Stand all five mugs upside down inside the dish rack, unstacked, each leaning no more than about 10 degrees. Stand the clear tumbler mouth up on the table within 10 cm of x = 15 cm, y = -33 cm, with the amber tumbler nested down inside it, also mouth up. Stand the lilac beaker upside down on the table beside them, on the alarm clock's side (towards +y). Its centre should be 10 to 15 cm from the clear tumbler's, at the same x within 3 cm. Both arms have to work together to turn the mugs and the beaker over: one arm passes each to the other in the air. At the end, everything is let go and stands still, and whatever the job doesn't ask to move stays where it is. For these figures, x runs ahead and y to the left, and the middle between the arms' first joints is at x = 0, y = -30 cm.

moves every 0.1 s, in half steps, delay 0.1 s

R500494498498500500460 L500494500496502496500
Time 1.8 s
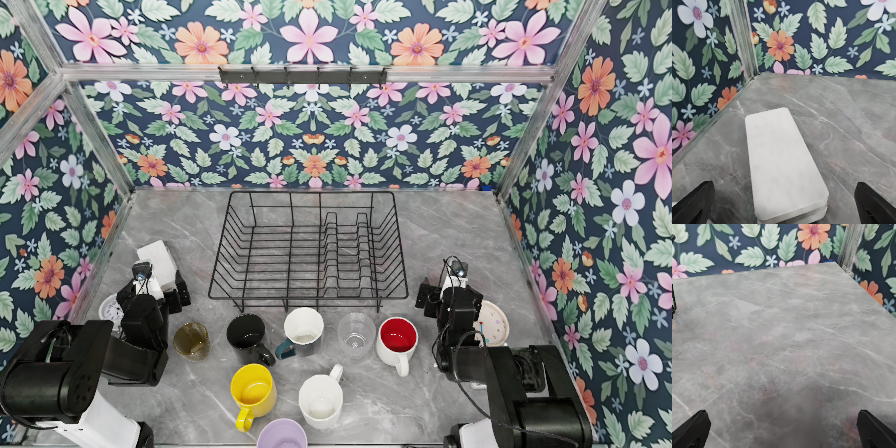C551 R568706374517539590598500481095 L395701375471522593596506529096

R500486498496500500460 L502490498494502494500
R497472488484498507460 L508484493485506483500
R495458484475498512478 L511480491480510473500
R482448473469502520488 L519482489475512462500
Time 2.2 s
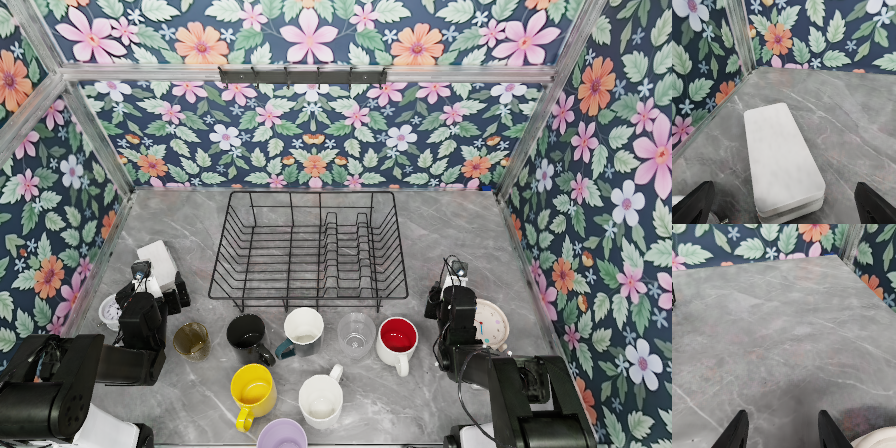C551 R567702373516544589598501482035 L395698374474527593596503526096

R473460456462508525500 L527494482471514454500
R454492439458510525500 L535508478469516452500
R435508432457510521500 L534510476469516454500
R440514436465510516500 L533508478473514460500
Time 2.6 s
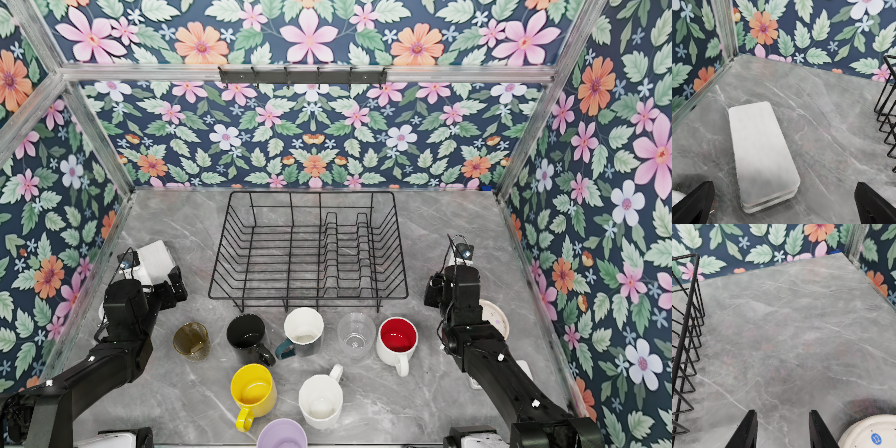C551 R560693369510556582598509482034 L399695372487540591597486520096

R446506440471512514500 L529492482479512461500
R448492445477514514500 L529480484485512463500
R441480452481512513500 L527468486489510463500
R437474454483512511500 L527462488491510462500
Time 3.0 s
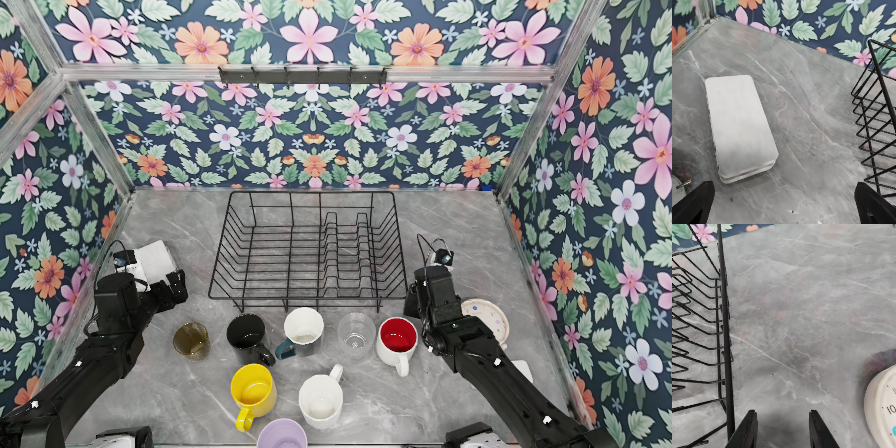C551 R547693361505567574597513481034 L403694369499550587594471517096

R439478454483514511500 L527460488489512463500
R439482454481514509500 L527460488489512463500
R468494466484514505500 L521468491494510472500
R468492466484514505500 L523470490494510472500
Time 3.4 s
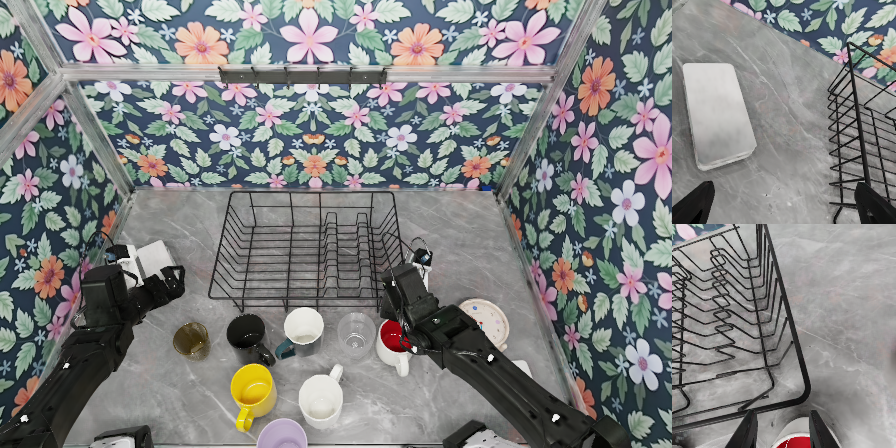C551 R534689355500572569596518481034 L406689368511553584589457515096

R461490463484512505500 L523466488492510470500
R439482458482508505500 L523454490494510466500
R460484469488510503500 L518456495496508474500
R464488468486512503500 L521462491496510474500
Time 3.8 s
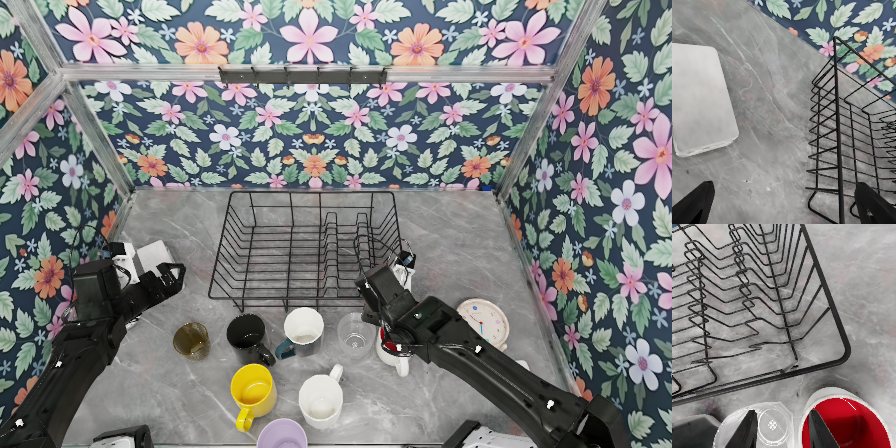C551 R524687351497577563596521479034 L409686367521554581583446515096

R460490467484512501500 L523462486494510472500
R439484464482508503500 L523456486494512468500
R458486471488508503500 L519460491496510474500
R462494469486510503500 L521460491496510472500
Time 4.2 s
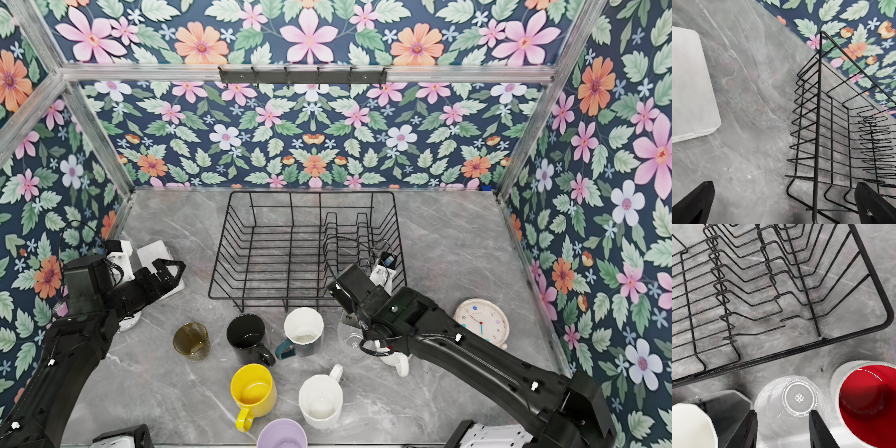C551 R513684347494582558595523477034 L411683365531554578576437514096

R457500463482510501500 L523464488492512470500
R435500458480508503500 L523460488492512466500
R454502465484506503500 L519466491494510474500
R457506461482508501500 L521468489492510472500
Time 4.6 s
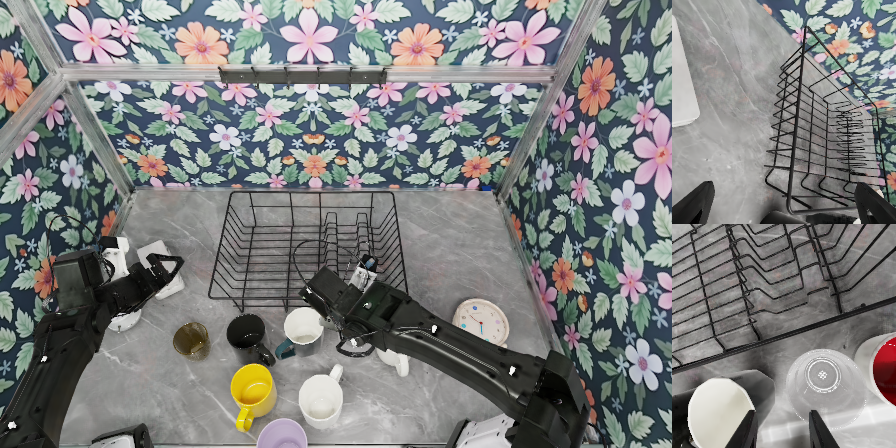C551 R503684342493585552594524474034 L413679364540552575568428513096

R455508457478508499500 L523468486490512469500
R435508452476506500500 L523460486490512465500
R457510461480504499500 L519468489492510472500
R463512458480506497500 L523468486492512472500
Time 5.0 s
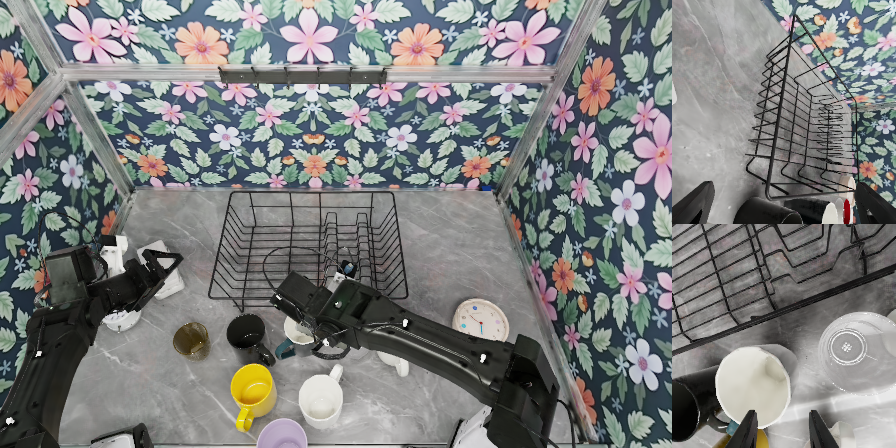C551 R493685337491589544593524471034 L416676363549550571559421514096

R459512455478508496500 L523466486490512469500
R438512448476506496500 L523460486490514465500
R434516442472506494500 L525458484489514463500
R442518440471508492500 L527458482487514461500
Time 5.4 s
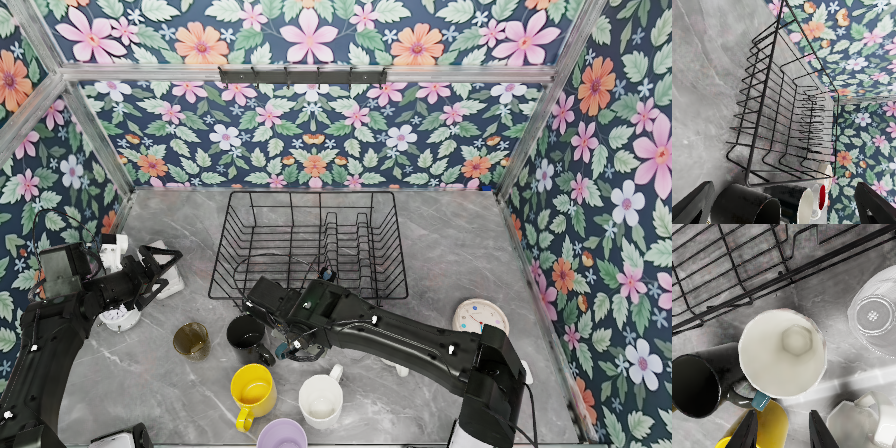C551 R482686332490593536592522468034 L418672362558546567549414516096

R448516441471508490500 L529458482487514461500
R450516439471508488500 L527456482487516461500
R450516437469508486500 L527456482487516459500
R454516439471508484500 L525456482487516461500
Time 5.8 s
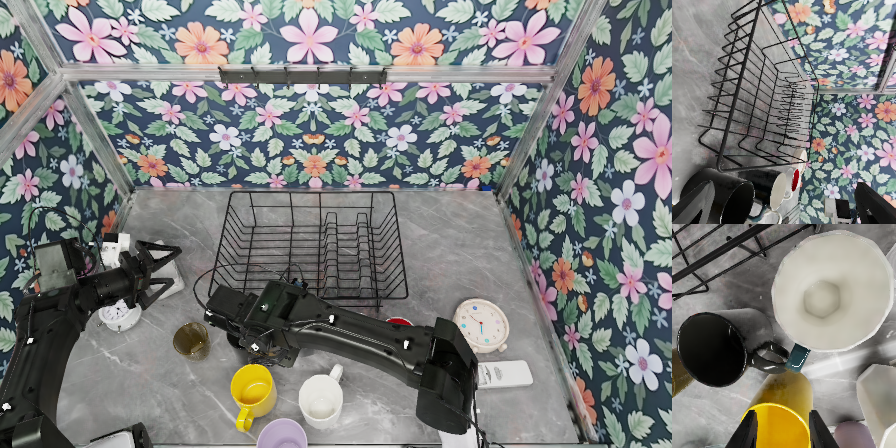C551 R468688326490596524591519464034 L421668360569539561536409519096

R454520447473508488500 L525458480487514461500
R455524453475506490500 L523456480489514461500
R457526461479506491500 L521458483489514463500
R472522468483504491500 L517464487492512470500
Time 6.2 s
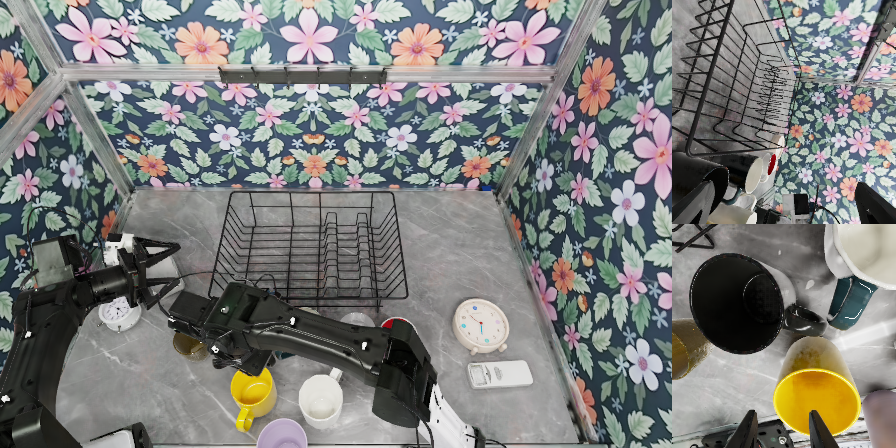C551 R455690321488598515590517460034 L424664359577531556522405522096

R486528471485504491500 L515464489492512472500
R496532476485502489500 L513466489492510474500
R499534480487502491500 L511468489494510476500
R497534482487502491500 L511470489495508478500
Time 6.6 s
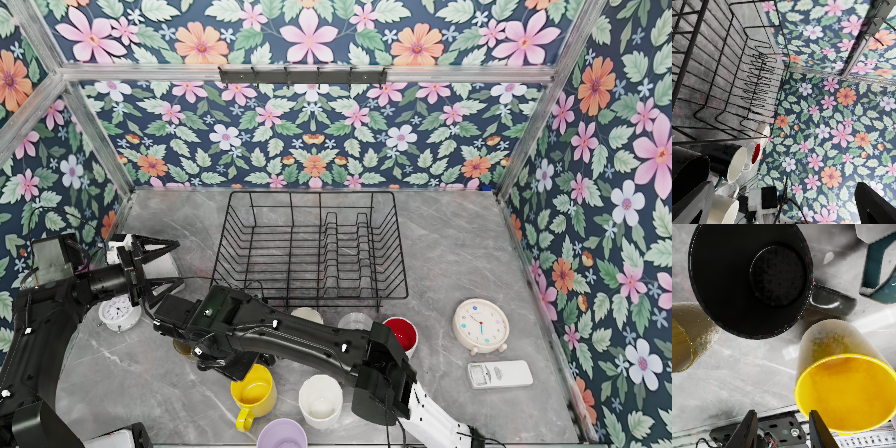C551 R450694319488599509590515458034 L426662358581526552514404525096

R503528486491502491500 L507474491497508482500
R507526487491502491500 L506476494499506486500
R513524491493502488500 L506480494499506488500
R515524491493504488500 L506482496499506488500
